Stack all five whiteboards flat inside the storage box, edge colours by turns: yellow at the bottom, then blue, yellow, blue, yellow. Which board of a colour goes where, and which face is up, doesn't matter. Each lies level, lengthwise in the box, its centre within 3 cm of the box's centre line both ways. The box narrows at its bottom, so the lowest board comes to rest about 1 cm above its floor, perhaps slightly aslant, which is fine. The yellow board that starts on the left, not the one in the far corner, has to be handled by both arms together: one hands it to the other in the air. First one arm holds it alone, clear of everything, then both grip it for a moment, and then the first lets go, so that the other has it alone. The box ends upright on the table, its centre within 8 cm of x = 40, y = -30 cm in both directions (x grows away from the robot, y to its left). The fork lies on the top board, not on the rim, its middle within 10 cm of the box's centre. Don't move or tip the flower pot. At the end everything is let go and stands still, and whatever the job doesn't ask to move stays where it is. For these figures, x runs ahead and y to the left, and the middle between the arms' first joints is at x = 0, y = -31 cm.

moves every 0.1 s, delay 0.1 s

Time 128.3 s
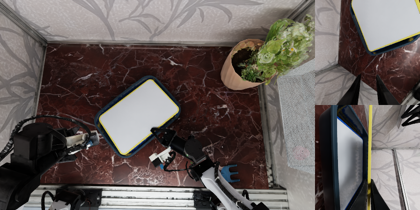C578 R492680262416523548485403521006 L432651258514588546522542412029

R497521501502497501496
R498508502504498503496
R499507501502499502496
R500505500499499500514
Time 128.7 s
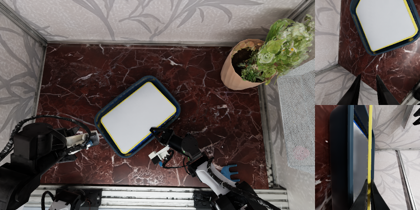C578 R491687263415524547484403521006 L432651258514588546522542412029

R500504499496499497500
R501503500490499493507
R500503500485499489500
R501505499480500485506
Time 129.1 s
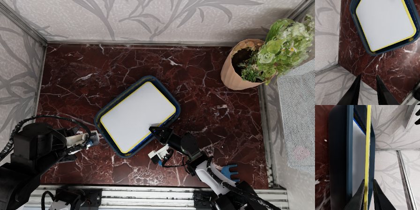C578 R490686264415526546482404522016 L432651258514588546522542412029

R503514496475500482509
R506527493470500477510
R508534490467500475505
R509536487465501472505
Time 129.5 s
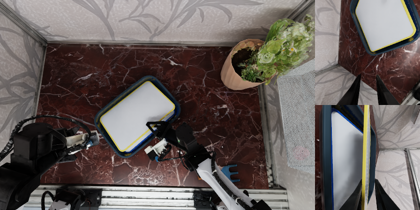C578 R488682267419542541472411535026 L432651258514588546522542412029

R511538484463501471500
R513543481461501469500
R516546478460501469500
R520538473464501472500
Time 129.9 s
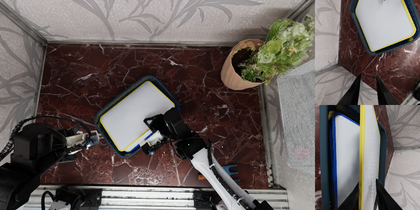C578 R486684270431566528455430555030 L432651258514588546522542412029

R523528470469501477500
R524509468476500482500
R524497467480500486500
R521490469484500489500
